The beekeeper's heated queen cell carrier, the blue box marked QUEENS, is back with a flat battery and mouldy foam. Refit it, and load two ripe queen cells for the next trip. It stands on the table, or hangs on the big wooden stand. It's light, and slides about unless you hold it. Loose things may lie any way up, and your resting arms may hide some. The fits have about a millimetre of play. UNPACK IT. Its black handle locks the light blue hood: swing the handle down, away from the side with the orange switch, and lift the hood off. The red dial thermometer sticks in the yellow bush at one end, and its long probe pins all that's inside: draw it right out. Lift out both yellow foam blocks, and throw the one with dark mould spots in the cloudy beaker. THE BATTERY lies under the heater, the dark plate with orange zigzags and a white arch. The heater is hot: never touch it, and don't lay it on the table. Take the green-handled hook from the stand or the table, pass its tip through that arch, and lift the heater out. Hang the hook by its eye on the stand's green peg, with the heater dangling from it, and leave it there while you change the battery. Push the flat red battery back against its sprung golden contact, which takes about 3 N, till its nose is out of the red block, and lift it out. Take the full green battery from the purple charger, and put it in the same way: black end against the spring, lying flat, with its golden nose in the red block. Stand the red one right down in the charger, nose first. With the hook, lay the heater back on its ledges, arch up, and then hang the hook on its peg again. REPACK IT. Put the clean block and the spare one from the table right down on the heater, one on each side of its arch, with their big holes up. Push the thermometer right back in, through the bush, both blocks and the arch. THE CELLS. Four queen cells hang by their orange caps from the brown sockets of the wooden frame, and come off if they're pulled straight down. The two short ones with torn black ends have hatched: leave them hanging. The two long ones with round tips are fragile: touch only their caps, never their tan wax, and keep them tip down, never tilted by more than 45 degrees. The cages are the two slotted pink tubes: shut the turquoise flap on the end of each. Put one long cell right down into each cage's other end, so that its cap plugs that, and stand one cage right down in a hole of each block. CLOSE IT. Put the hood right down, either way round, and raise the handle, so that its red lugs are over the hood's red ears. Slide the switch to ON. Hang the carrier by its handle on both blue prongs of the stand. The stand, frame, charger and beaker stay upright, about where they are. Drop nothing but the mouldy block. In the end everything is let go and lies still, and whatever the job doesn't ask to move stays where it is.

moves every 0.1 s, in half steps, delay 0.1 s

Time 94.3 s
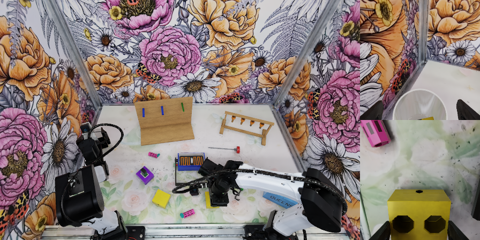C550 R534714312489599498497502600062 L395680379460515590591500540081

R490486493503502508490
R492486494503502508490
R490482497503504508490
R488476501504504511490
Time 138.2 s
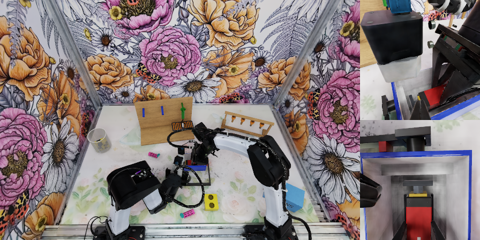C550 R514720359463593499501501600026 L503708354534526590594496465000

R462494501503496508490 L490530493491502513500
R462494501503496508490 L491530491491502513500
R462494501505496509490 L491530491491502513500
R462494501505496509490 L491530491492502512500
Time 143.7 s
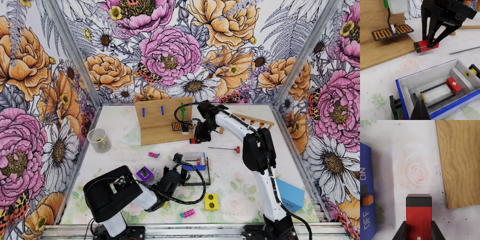C550 R519711386464593503500496600026 L501704353534533588593500464000

R522514495494498499490
R526518493492498498490
R527520491492498498490
R527518491492498498490
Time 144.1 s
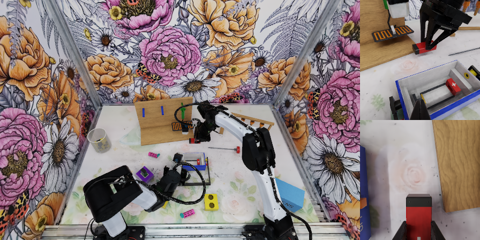C550 R519713387463593504500496600026 L501704353534532588593500464000

R526516493492498498490
R523508494494498499490
R523504494494498499490
R521498493
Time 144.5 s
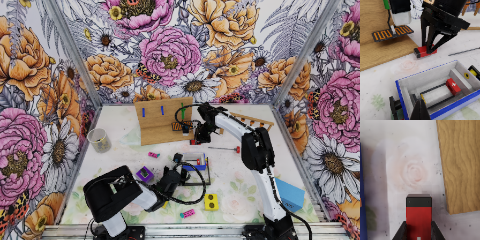C550 R520716387463593502500498600026 L501704353534532588593500464000

R522496491
R522496491
R522496491
R520496492
R513494491
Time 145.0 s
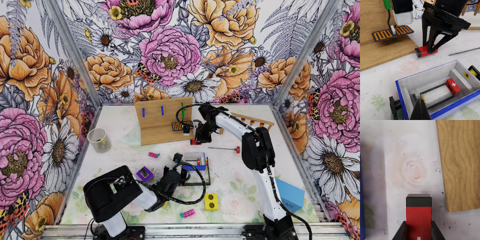C550 R521716388463593502500498600026 L501704353534532588593500464000

R505494489
R500494491
R500492496
R497490501
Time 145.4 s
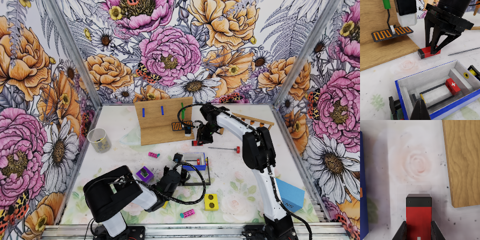C550 R523717386464593499499500600026 L501704353534533588593499464000

R496488503
R496488503
R498488504
R498490504
R498490504
R498490504
R496500507505502503490 L480508490488506510540
R495512511507502504490 L459514480478514518540
R496520507 L433504474469518523530
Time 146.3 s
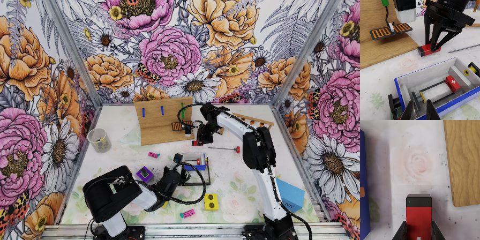C550 R523717386464593499499500600026 L500704352535535587593501463027

R497526505502502501490 L417502466465522525505
R497520505 L434518463466520523500
R499512506502502501515 L434538449459526529500
R500514504500502500515 L430548443453530532500
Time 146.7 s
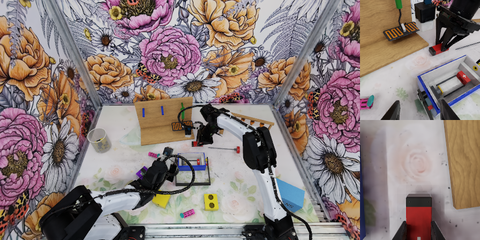C550 R523718386463593501499499600027 L489698352537545581591502458044

R499514502498502499511 L439534452460524527500
R505500494496500498500 L441514453463528524500
R512486490493500496500 L440508450462530523500
R512484488493500496500 L446506456466526519500
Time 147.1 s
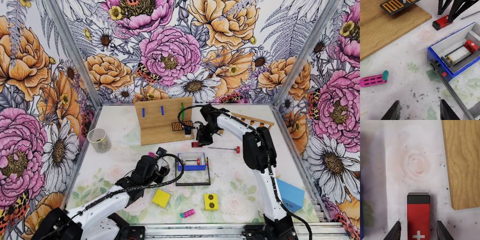C550 R523718387463593501499498600039 L478701347536563569586505450044

R511468492 L444502450466528519500
R513460495 L444504441462534519500
R512460499 L448502448467530517500
R512458504502500501500 L455490460473526514500
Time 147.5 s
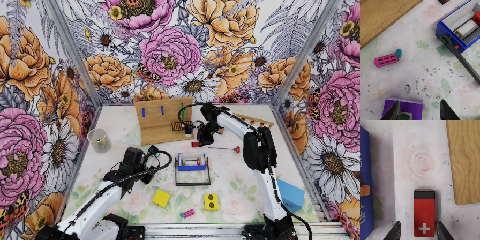C550 R523715385464593499499501600039 L466700344534576555582505443044

R510464507 L465492467479522512500
R508470506502500501500 L468490475482518509500
R507474508 L469486482486514506500
R506480505503500499500 L477488484489512504500
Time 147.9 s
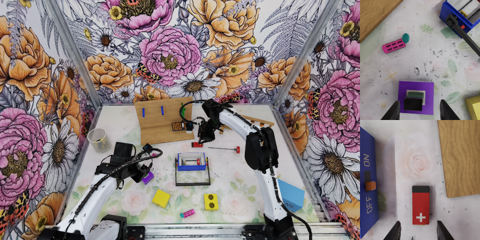C550 R524710386463593500499500600039 L459698342532583545577505437044

R506484505 L489490486493510501500
R505492503 L494500486494508499500
R505494503 L495504488492506498500
R507494504 L492506494492502498500
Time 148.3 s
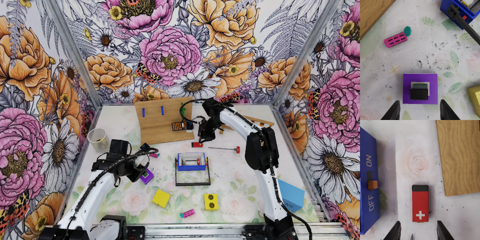C550 R524708386463593500499499600039 L456698341532585541575504434044

R507494504 L491506496492502498500
R505494503 L493504496494502499500
R505496503 L493502496
R504496504 L497496496
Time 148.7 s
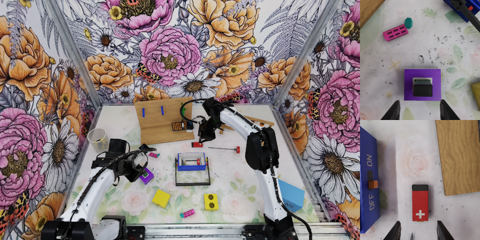C550 R524708386463593500499499600039 L454700341531587537575502434044

R503498504 L502494496
R503498504 L504492496
L504492496
L504492496
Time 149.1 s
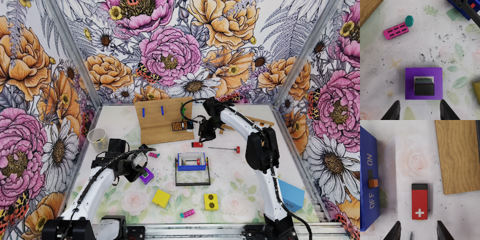C550 R524707387463593501499499600039 L453700341530588537575502433044

L504494497
L502494496
L501496498
hold
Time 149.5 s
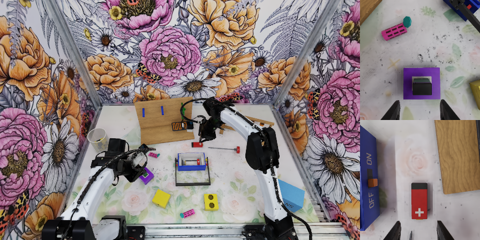C550 R525707387463593501499499600039 L454700340532588536574501433044

hold
hold
hold
hold
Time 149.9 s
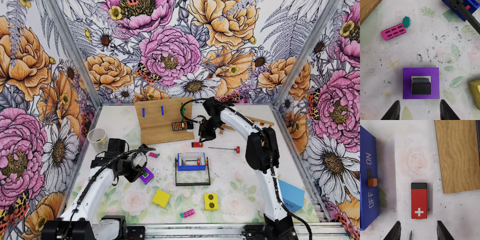C550 R525707387463593501499499600039 L454700340532587536574501433044

hold
R483484485500494518500 L507512512
R465466467499490533500 L514526522504498500500
R457454443497486543500 L514538520
R451446431496484549500 L513548513500498500500
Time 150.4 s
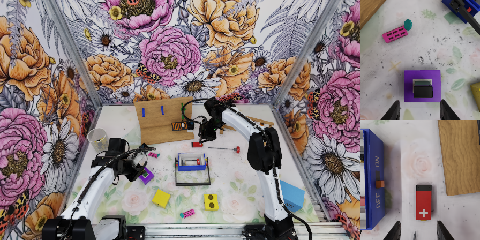C550 R524705384458591500498499600039 L455700342533587538574501433044

R453456437496484545500 L507548504
R452458434494482544500 L504542502495498502500
R454458430493482546500 L504540497495498502500
R459466438492484539500 L503536495494498504500
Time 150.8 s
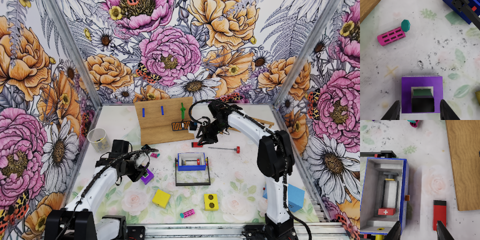C550 R520697375441581496492499600039 L456705343533586538574501432044

R458460432493484541500 L502532492494498504500
R455454429493482546500 L501526494496496503500
R460464431493484541500 L498522495496496503500
R458456430492484543500 L497522492494496504500
